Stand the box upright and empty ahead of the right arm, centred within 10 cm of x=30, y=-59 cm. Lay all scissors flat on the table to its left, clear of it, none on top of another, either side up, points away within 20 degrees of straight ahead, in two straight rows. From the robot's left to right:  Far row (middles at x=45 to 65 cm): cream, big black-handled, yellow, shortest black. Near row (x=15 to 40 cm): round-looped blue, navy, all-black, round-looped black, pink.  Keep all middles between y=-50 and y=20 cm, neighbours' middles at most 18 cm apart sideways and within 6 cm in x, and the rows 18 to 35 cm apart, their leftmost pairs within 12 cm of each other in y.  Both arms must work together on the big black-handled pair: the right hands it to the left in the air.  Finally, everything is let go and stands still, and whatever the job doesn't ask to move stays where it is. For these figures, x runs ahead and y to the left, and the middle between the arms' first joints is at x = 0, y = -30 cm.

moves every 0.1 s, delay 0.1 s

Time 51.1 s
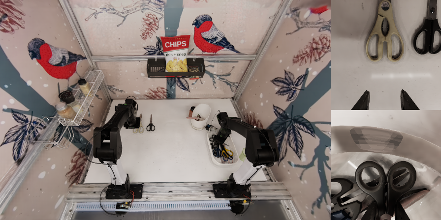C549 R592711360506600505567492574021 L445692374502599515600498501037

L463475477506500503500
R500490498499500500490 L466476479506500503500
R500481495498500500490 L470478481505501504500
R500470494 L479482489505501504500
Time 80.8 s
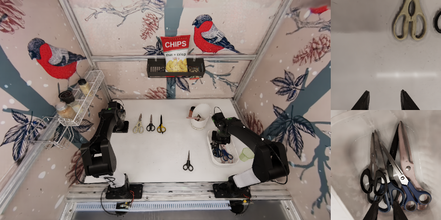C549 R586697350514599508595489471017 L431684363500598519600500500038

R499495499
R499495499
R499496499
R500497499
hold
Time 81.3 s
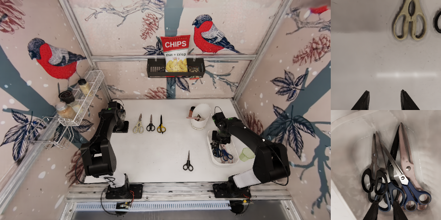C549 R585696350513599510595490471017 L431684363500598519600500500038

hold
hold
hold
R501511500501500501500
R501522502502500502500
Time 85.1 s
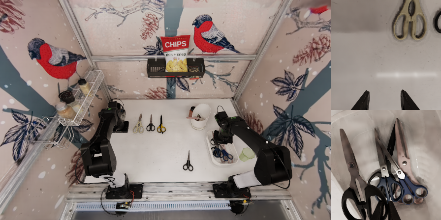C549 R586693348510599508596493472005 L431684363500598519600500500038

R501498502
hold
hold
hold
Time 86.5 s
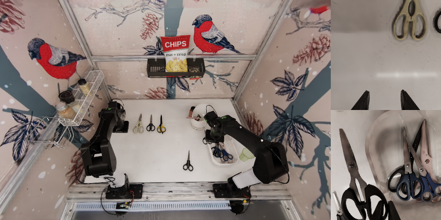C549 R571692349508599512597495476005 L431684363500598519600500500038

R456507507501501503496
R455507507501501503496
R454507507501501503496
R454508507501501503496
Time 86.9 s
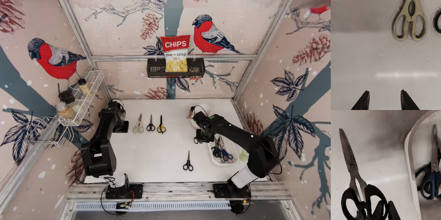C549 R557692351506599513598497479005 L431684363500598519600500500038

R455508506501501503496
R455508506500500503496
R455508506
R454508506500500502496
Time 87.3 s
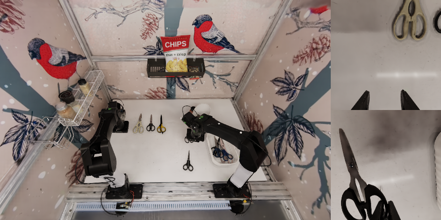C549 R542693353503599515598500480005 L431684363500598519600500500038

R455510504500500502496
R459511508500499502496
R461513514
R469515525500499501496
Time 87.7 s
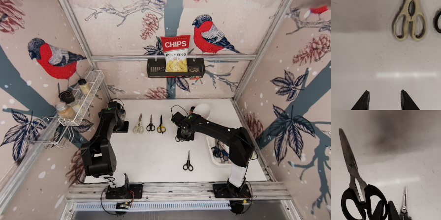C549 R527693356499599517598504482005 L431684363500598519600500500038

R476517531
R485519535499498500496
R489520538499497500496
R494521540499496500496
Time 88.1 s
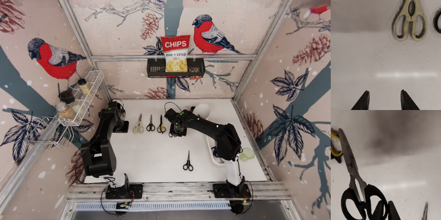C549 R518695366497598520598507482005 L431684363500598519600500500038

R493521540498494501496
R491522539498493501496
R490522538498493501496
R493525536497493500496
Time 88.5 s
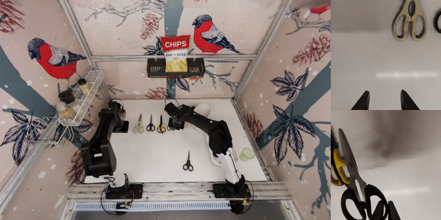C549 R515698381494597522598509483005 L431684363500598519600500500038

R496527533497493500496
R500525521496494499496
R505527513496494499496
R508527508496495499496
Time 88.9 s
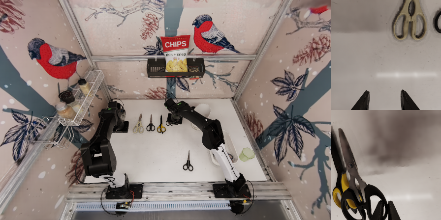C549 R514702392493597523598511486004 L431684363500598519600500500038

R507527508497495499496
R506530508497495500496
R504530505496496499496
R503531502496496499496
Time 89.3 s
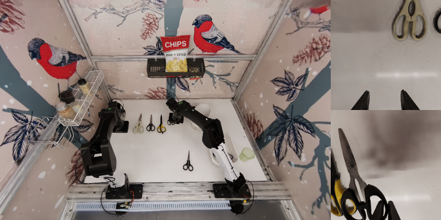C549 R517704395493597523599511487004 L431684363500598519600500500038

R501530501497497500496
R500528501497497500496
R500528501497497500496
R500523502498497500496
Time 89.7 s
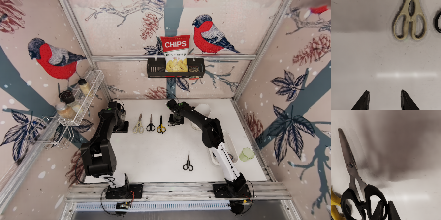C549 R517708395493597522599510488004 L431684363500598519600500500038

R500525501497497500496
R501528499497497500496
R501528498496497500496
R501526498496497499496
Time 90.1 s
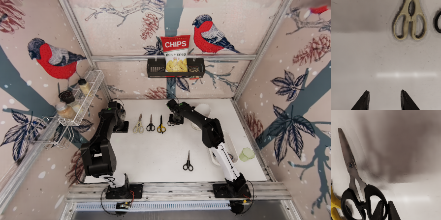C549 R517709396492597523599510488004 L431684363500598519600500500038

R500520500497497500496
R500519500498497500496
R500519500498498500496
R501519500497498500496
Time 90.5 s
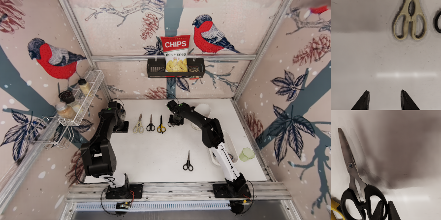C549 R517710396492597522599510489004 L431684363500598519600500500038

R501517499497498500514
R501513498498498499509
R501507498499499500506
hold
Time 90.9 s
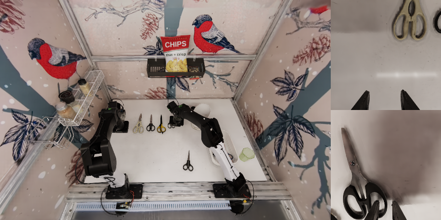C549 R518715396492598520599510490014 L431684363500598519600500500038

hold
hold
hold
hold
hold
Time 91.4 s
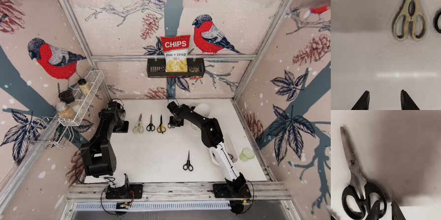C549 R518715396492598520599510490013 L431684363500598519600500500038

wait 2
R499492500
R498486501
R495474498499500499500
R491463495500499499500
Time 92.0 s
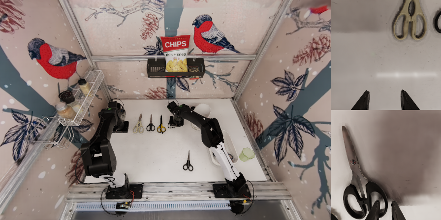C549 R517714396492598520599511490013 L431684363500598519600500500038

R491463484499498497500
R492469469496497495500
R498477457495497493515
R504474455497497494515
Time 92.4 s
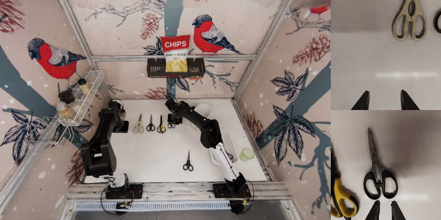C549 R513707393491598519599510494017 L431684363500598519600500500038

R512470456500498496508
R513464462503499498500
R511464467505499499500
R508468469506499500500
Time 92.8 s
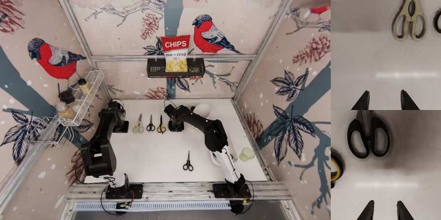C549 R517705376497599510600503499028 L431684363500598519600500500038

R508474466505499499500
R509476465504499498500
R511476467504499499500
R515475468504499499500
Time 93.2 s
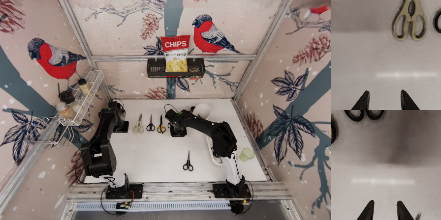C549 R520702363499600510600501503028 L431684363500598519600500500038

R524477473504499499500
R530478478504499498500
R535480485504499498500
R539482490503498498500
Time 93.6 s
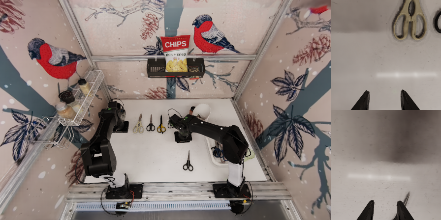C549 R527700352500600509600499506028 L431684363500598519600500500038

R541484492503496498500
R543485494502496498500
R542485492502495497500
R541485491502494497500
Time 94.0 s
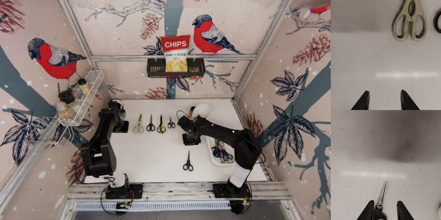C549 R540698348502600507600497508028 L431684363500598519600500500038

R541486490502494497500
R542487490501494497500
R543487490501494497500
R544488488500493496500
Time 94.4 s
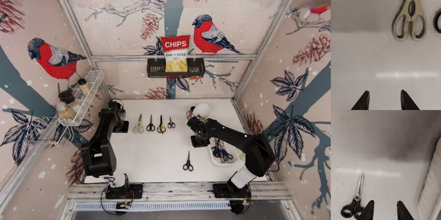C549 R553697344503600507599496511028 L431684363500598519600500500038

R544489486499493496500
R544489485499492495500
R545490484498492495500
R545490483498492495500
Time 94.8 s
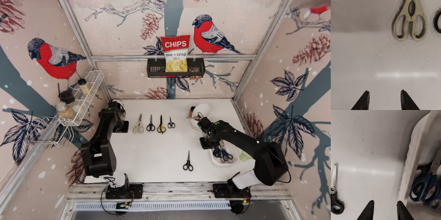C549 R566697341504600507599495515028 L431684363500598519600500500038

R546490483498492495500
R545491482498492495500
R545491482497492495500
R542491482497492495500
